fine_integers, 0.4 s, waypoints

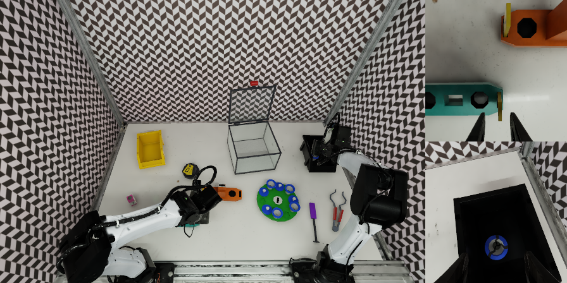R 476 -420 109, 68 -16 -72, -23 -97 0, 59. L 190 131 81, 36 -1 -93, -5 -100 -1, 28. Camera -117 62 886, 63 1 -77, 0 -100 -1
47632,-41952,10939,28168,-3291,11384,5924,18994,13093,8126,-30834,863,-5766,2775

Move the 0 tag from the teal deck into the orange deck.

47651,-41951,10918,28151,-3289,11402,5958,18881,12768,5113,-30824,729,-5785,2666
